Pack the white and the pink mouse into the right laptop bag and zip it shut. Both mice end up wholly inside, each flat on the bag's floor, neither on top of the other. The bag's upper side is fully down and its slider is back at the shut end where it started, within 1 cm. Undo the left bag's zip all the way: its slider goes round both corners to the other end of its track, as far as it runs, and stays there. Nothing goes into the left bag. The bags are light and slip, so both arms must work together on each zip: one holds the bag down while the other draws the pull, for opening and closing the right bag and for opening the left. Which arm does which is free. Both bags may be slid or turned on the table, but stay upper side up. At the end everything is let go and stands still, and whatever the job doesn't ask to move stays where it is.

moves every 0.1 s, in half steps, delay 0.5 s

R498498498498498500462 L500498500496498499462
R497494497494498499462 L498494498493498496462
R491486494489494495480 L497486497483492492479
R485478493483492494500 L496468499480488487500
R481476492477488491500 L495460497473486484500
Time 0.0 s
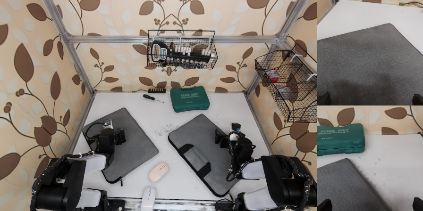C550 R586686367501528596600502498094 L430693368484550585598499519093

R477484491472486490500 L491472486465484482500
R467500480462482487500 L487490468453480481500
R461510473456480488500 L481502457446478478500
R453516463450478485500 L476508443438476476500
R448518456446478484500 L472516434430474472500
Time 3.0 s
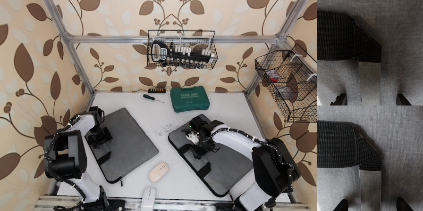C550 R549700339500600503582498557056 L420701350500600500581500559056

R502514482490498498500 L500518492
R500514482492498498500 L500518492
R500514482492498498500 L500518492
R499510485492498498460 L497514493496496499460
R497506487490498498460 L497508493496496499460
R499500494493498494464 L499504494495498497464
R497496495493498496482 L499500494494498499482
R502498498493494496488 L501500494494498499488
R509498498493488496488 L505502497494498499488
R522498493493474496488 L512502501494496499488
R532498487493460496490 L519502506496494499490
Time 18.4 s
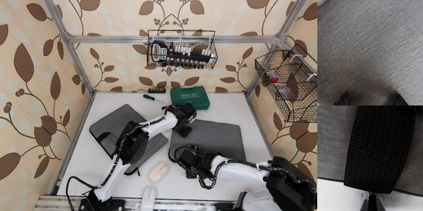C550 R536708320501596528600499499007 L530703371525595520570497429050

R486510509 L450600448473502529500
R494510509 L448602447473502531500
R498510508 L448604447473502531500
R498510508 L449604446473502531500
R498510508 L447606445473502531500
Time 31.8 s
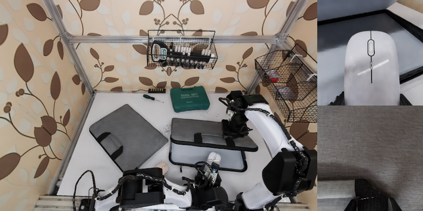C550 R578670345501600498599499486036 L557698320543538582588501453057

L496504499
L496504499
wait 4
L507500508
L511502517
L522506538
L535512553
L546514561
L550512560497504497500
L547514547495504497500
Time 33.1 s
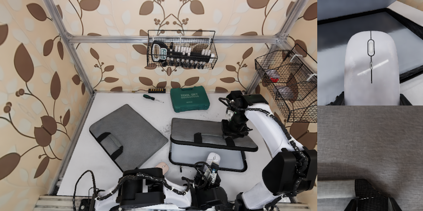C550 R578670345501600498599499485036 L557699320543539582588502453057

L544518534492506498500
L534524522483506504500
L528530514475506511500
L521528507472504514500
L512528501470502514500
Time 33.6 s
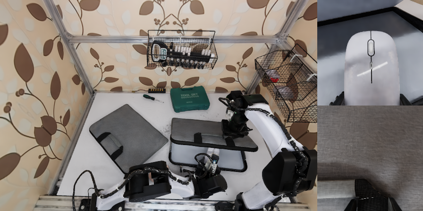C550 R578670345501600498599499485036 L561703333540540582589503455057

R502500492 L506524501473502512500
R500502490 L501524504475502509500
R499502485494498501490 L499524506482500506500
R500502484492498500490 L498522510487500505500
R500502484492498500490 L497520512487500503500
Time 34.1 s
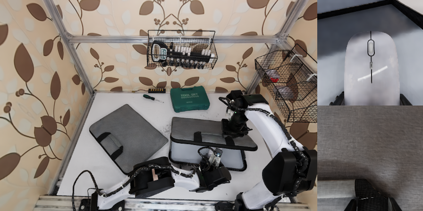C550 R578670347501600500599499484036 L566706336539550577588502453057

R500502484492498500490 L497520512489500504500
R499502485492498500490 L497520512489500504500
R499502485492498500490 L497520514491500502500
R500502484492498500490 L497520514491500502500
R500502484492498500490 L497518514491500502500
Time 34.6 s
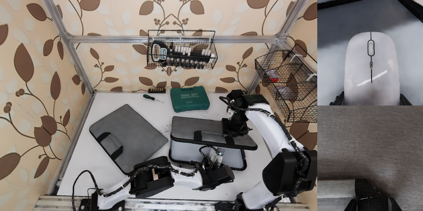C550 R579670348501600501599500484036 L566706335538555575588502453057

R499502485492498500490 L497518514491500502500
R499502485492498500490 L495518513491500502516
R500502484492498500490 L495518513491500502516
R499502485494498501490 L495514513498498500510
L500504500507498495500
R502504502 L498490473516500491500
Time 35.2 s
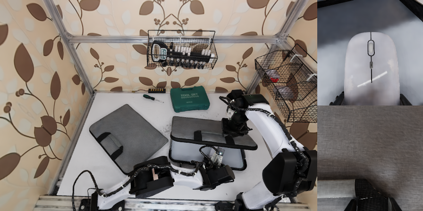C550 R579670348501600502599500484036 L566706335538556574588502453057

R502504502 L491482459523500487500
R501504504 L474466433520498492500
R503502505 L461452407511500498500
R503500507 L442432393499506504500
R503500507 L426418391492508507500
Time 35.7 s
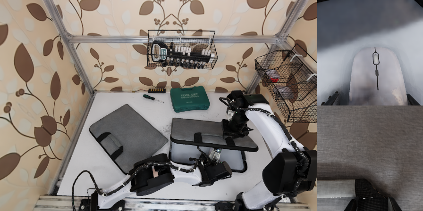C550 R578670345500600498599500485036 L565709338538558572588500453072

R503500507 L393424419490510508500
R503500507 L371440443488514506500
R503500507 L350468454488518508500
R503500507 L351484459488522508500
R503500507 L359484462488524506500
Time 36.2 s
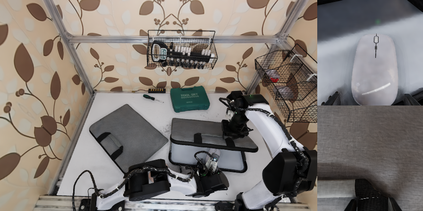C550 R578670345499600497599500485036 L556705325539556573587502452072

R503500507 L367480462489526502500
R503500507 L371478463492528500500
R503498507 L369482463491528502500
R503498507 L371496463490528506500
R503498507 L373510463492528510500
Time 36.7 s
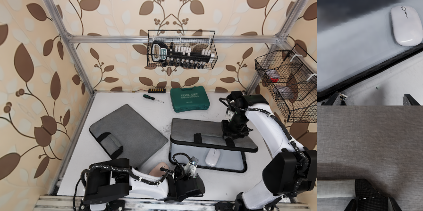C550 R578670345499600497599500485036 L525699317539566564583504445072

R503498507 L391524465493526515500
R503498505 L407534467493526515500
R503498505 L437532472495522515500
R501498504 L455528473497518512500
R501498504 L478520479500516510500
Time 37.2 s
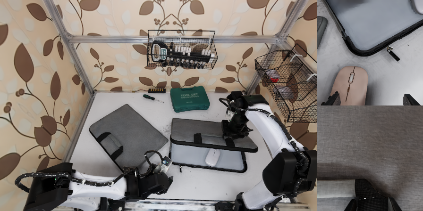C550 R578670345499600497599500485036 L498695313548569554577497436072

R501498504 L487514485501512506500
R501498504 L492510488501508504500
L496506491503508503500
L496506491504508501500
L498504491504506501500
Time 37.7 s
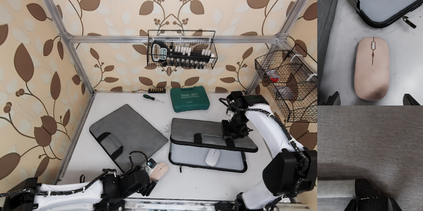C550 R578670345499600497599500485036 L485699310548574547571498430072

L499502494504506501500
L503498497
hold
hold
hold
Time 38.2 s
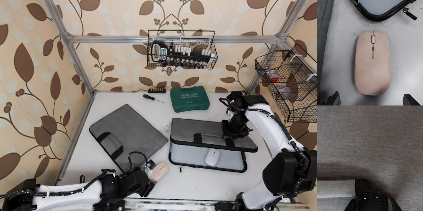C550 R578670345499600497599500485036 L484700310548575546570499429072

hold
hold
hold
hold
hold
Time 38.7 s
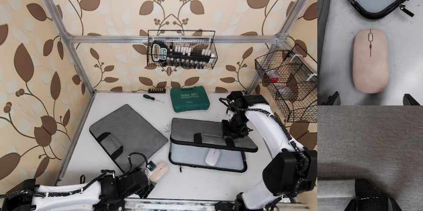C550 R578670345499600498599500485036 L485700309548575545568500427072

L504502501
L508506500
L513516505
L518522510
L521526517
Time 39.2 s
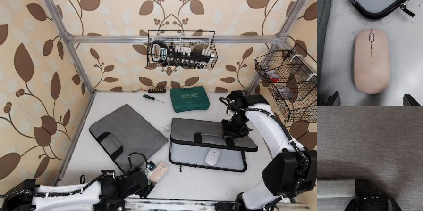C550 R578670345500600498599500485036 L484700309548575546569500427072

L527524518
L528520521500502492500
L533512520500502490500
L531508519500502490500
L531506515500502490500
L526502512500502492500
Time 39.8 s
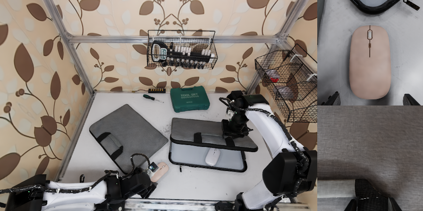C550 R578670345500600498599500485036 L486706310545577546569503427072

L520500511500502492500
L515496507497502493500
L511496505
L508498502
L508498502
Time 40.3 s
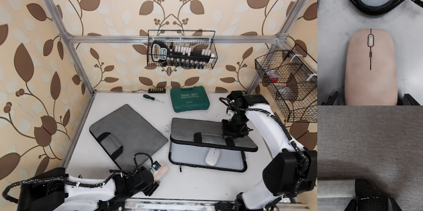C550 R578670346500600498599500485036 L489709313546576546569502427072

L506498501
L506498501
L506498501
L506498501
L503496503
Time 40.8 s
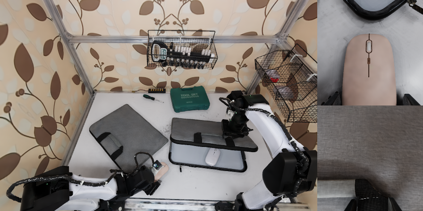C550 R578670346500600498599500485036 L490709314548575546568501427072

L503494503
L503494503
L506494501
L504496501
hold
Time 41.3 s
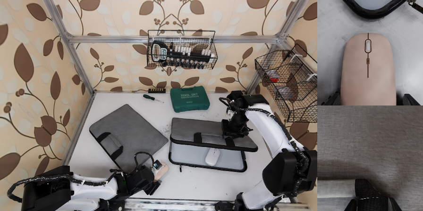C550 R578670346500600498599500485036 L490710313548575544568499427072

hold
hold
L500500500502500500495
L500500500502500500495
L500498502502498500493
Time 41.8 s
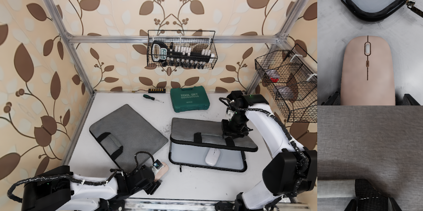C550 R578670346500600498599500485036 L491709314549575545568499427072

L498500502502498500493
L498500502500500500493
L498500500500500500493
L500486498500500500493
L500474498500500500493
L512442501502496498493
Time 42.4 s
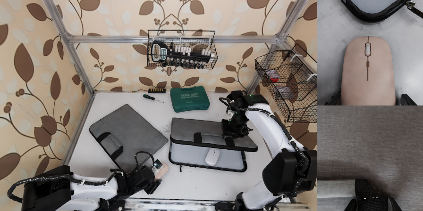C550 R578670346500600498599500485036 L491709314549575545568500427063

L524418503505490497495
L558436507513474495506
L579472512520456494500
L594504519524442493500
L601508533530432486500
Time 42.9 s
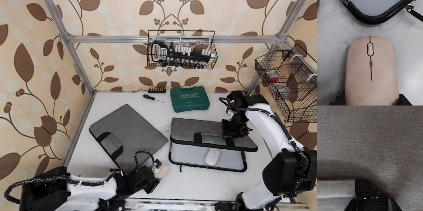C550 R578670346500600498599500485036 L492705314550574546568500427057

L611482543537428471500
L623464546541426464500
L606470540540432468500
L579482534536436477500
L539492527531448489500
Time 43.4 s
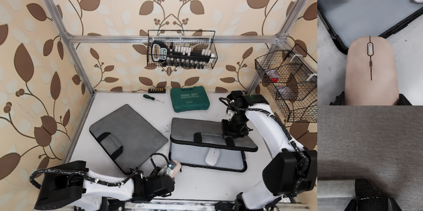C550 R578670346500600498599500485036 L510702313540569561579509439057

L518498522526456495500
L492502517520468502500
L485502513517476508500
L475504509512486511500
L476506505510490512500
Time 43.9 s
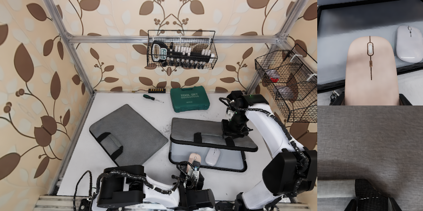C550 R578670346500600498599500485036 L539697318525547585596498472057

L477508503510494512500
L479508503508496512500
L481508502508496512500
L481508504508496512500
L483508502506496510500
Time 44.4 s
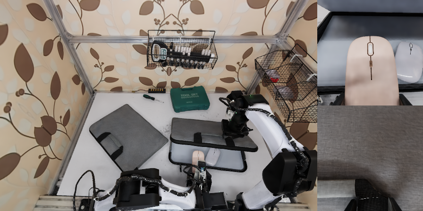C550 R578670346500600498599500485036 L541697320516541590599496484057

L489506502505498507500
L496500501
hold
hold
hold
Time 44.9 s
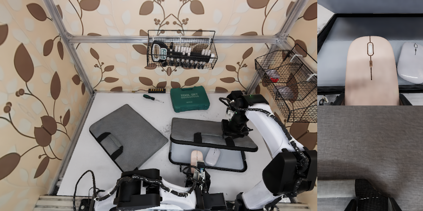C550 R578670346500600498599500485036 L539698320513539591599500486057

hold
L502502509
L504504517
L507510541
L509516559
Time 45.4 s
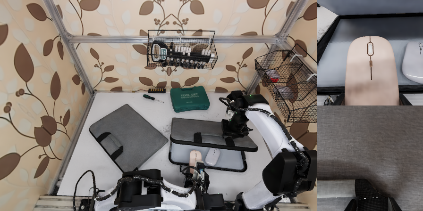C550 R578670346500600498599500485036 L538697321512538592599502487057

L507524577
L507530579
L510536564489506502500
L514540548485508501500
L515540534479508502500
L514542528475508503500
L515532518473506500500
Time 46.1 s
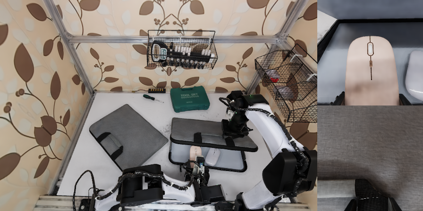C550 R578670346500600498599500485036 L539699331510536593599501489057

L512524511471506500500
L507520506475506501500
L504520501480504500500
L503516503484504498500
L505510503488502497500
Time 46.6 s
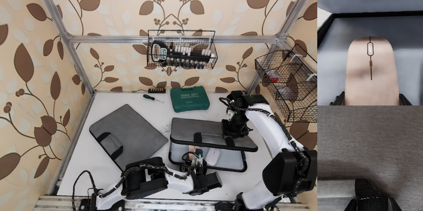C550 R578670346500600498599500485036 L540704338509544589599503488057

L505508505491502496500
L505508505491502496500
L505508505491502496500
L505508505493502496500
L503508505493502496500
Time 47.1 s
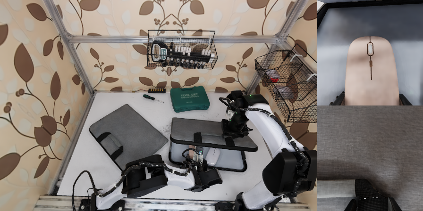C550 R578670346500600498599500485036 L541706338510551585599504487057

L503506503495502497500
R499502496 L502506502
R499502494 L502504502
R499502494 L500504502
R499502494
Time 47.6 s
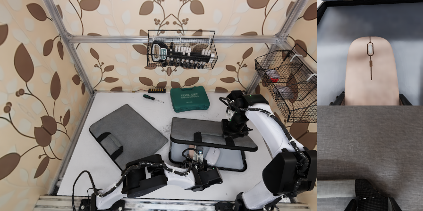C550 R578670346500600499599500485036 L541706338510552585599503486057

R500502492 L496502499
R500502492 L496502499
R500502492 L496502499
R500502492 L496500499
R500502492 L496500499
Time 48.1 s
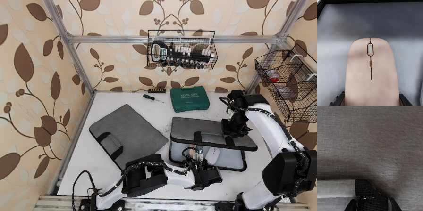C550 R578670347500600500599500485036 L542707339511553584599501486057

R500502492 L497500497
R500502492 L497500497
R500500492 L497500497
R499500494 L497500497
R499500494 L497500497
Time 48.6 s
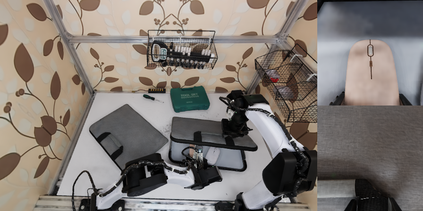C550 R578670347500600500599500485036 L542707339512554583599500486057

R499500494 L497500497
R499500494 L497498497
R499500494 L497498497
R499500494 L497498497500500502516
R499500494 L497498497500500502516
L499494496502498500510
R501498506 L506488493
R501498506 L504480480509498496500
R501498506 L501470467516498493500
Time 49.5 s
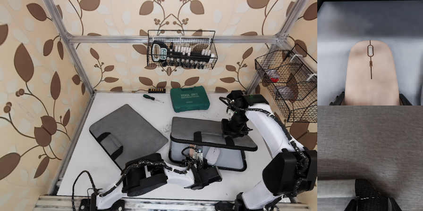C550 R578670346500600499599500485036 L541708339512555583599501486062

R499498506 L499456440514498493500
R499498506 L497442423512498492500
R501498506 L496438419502498492500
R501498506 L492438426497496493500
R501498506 L490446453497492493500
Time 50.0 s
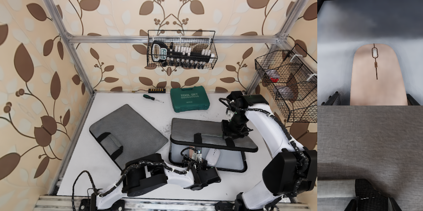C550 R578670345500600497599500486036 L540709337510554583599504486072

R501498506 L497452469498492491500
R501498506 L502462484500492492500
R501498506 L506466493502494490500
R499498506 L511466496503496488500
R501498506 L513468497503498488500
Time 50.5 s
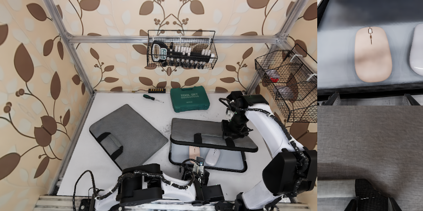C550 R578670345499600497599500486036 L538703322511555583598505483072

R501498506 L515468497503500488500
R501498506 L517468498503500488500
R499498506 L517470498503500488500
R501498506 L515478497504500493500
R501498506 L506488499
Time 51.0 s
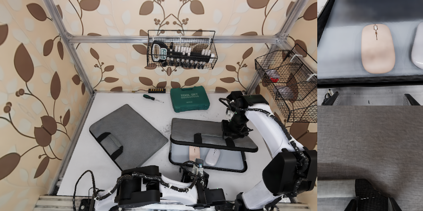C550 R578670345499600497599500486036 L537702320508556583599506486072

R501498506 L502496500
R499498506
R499498506
R501498504
R501498504
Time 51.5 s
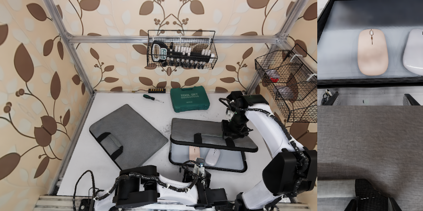C550 R578670345499600497599500486036 L539699319511555583599501486072

R501498504
R499500504
hold
hold
L498504500
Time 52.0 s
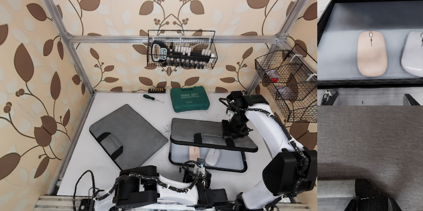C550 R578670345500600497599500486036 L539698320511554584599501486072

L498504500
L498504500
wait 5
L489502493
R500500498 L479498485
R500510492504500499490 L449494472496504501500
R500522484511500496490 L423484460493508503500
R497534475517500496490 L408474473483518504500
R495540474521500497490 L412472489472530504500
R495544474524498495490 L412482501463540510500
R495550476526498495490 L416488508458548513500
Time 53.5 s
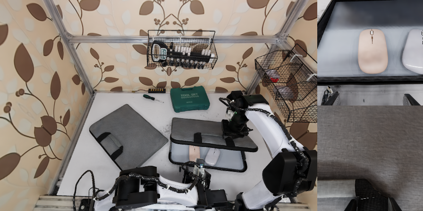C550 R578670346500600498599500485036 L536699318510554583599503486072

R497554477526498495490 L421496515457554517500
R497556479528498494490 L422500518455562519500
R496556483528496494490 L428506527457562519500
R497558485528496494490 L435510533459564518500
R498558489528496494490 L446514531464562516500
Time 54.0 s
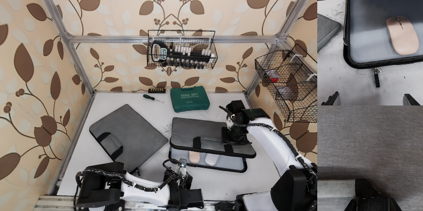C550 R578678340502599513599500484036 L513693316518566573596506472072

R498558491528496494490 L452518524466560515500
R497554495526496494490 L465516511469556511500
R498552498526496494490 L478508507474550506500
R498542500522496495490 L496496501482540500500
R500536502517496496490 L508492502487532495500
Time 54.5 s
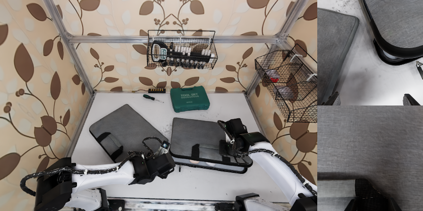C550 R577689335504595531599501484036 L494691328525583551586505450072

R499522504511496496490 L513496497491524494500
R499512504507496495490 L515498495493518494500
R499506504503496497490 L517496498495512493500
R500506502 L518496500495510493500
R500506502 L518494502497508493500
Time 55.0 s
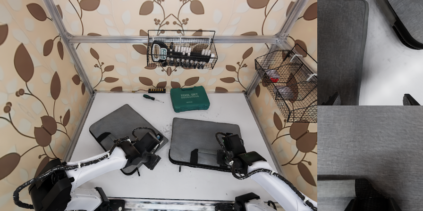C550 R577698333507589545599501484036 L486693333526591534574504433072

R500506502 L518494502498506491500
R500506502 L514494503498504491500
R500504502 L510494502499502494500
L509496504
L507496504
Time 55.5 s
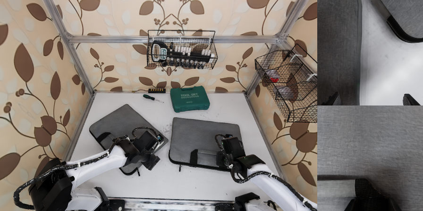C550 R577699334507588547599501484036 L486693332527592530571502429072

L505498503
R501502496 L503498503
R501502496
R501502496
R501502496
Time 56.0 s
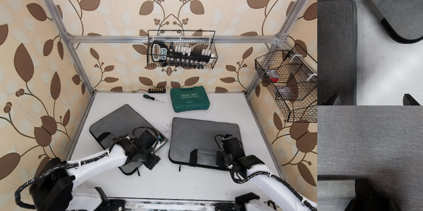C550 R577699334507587548599501484036 L487693332530591528570499428072

R501502496
R501502496
R501502496
R501502496
R503502497
R503502497
R501502496
R501502496
R503502497
R503502497
R501502496498500498518 L514500511500500500469
R501500496498500498518 L529498525500502500469
R501488496498500500516 L564494553500502500483
R498474500501504504500 L590490575
R471454492499502506500 L609488588
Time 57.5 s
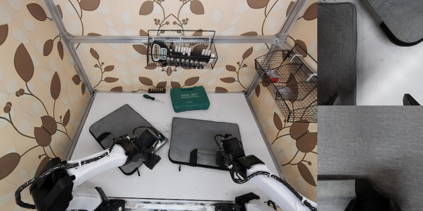C550 R576699334507587548599501485036 L488692332531591529569499428072

R443434489498502508500 L613488589
R410440488500502510500 L608490584500504500500
R402460480497508512500 L603494578
R400488470492512510500 L593502568495502505500
R399494467492516510500 L587510560492502507500
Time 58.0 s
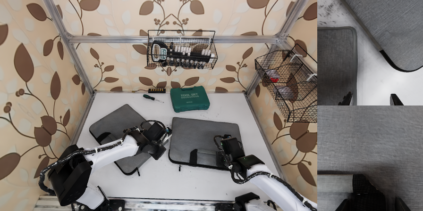C550 R577699332510589545599495489052 L501691345530591528569499428042

R393488474495518513500 L578532552492502508500
R388482477498520516500 L575548551490502510500
R387486481498520516500 L552570534490502510500
R390496478497520516500 L535582518490502510500
R404508481495518513500 L508580493490502510500
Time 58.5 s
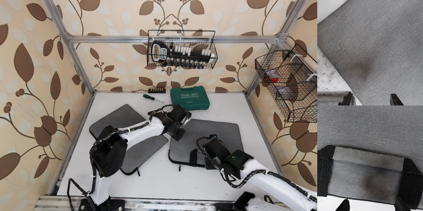C550 R557693327506591541600492504052 L526688366534588532568500427042

R414514483495518513500 L502566490492502507500
R429516488497518514500 L485572474489502512500
R436514492497516516500 L472590461482502518500
R448506496498516516500 L453612444474502527500
R455500500498516518500 L441628434468502534500
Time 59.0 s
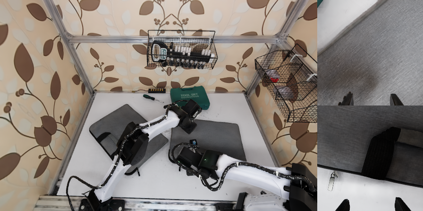C550 R535694321504592538599493507052 L538698376532590529568500427042

R463496500498514516500 L431644425463502539500
R471494502498514516500 L421658415457502544500
R475494501499514514500 L419662414457502546500
R477492501499514514500 L415666411457502548500
R477492501499514514500 L417664412457502548500
